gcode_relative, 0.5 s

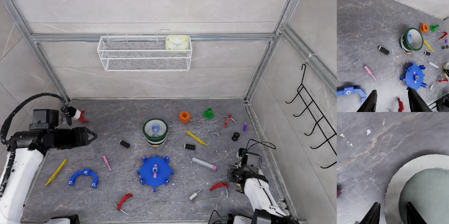R 233 -373 29, 47 -12 -87, -23 -97 1, 38. L 298 251 249, 53 -42 -74, -9 -89 44, 44. Camera -120 -51 885, 65 -1 -76, -2 -100 0

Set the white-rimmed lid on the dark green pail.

T1 G91 G1 X-0.7 Y-1.0 Z0.4 A0.0 B0.0 C0.0 S37.9
T2 G91 G1 X0.0 Y0.0 Z0.0 A0.1 B0.0 C0.1 S43.0
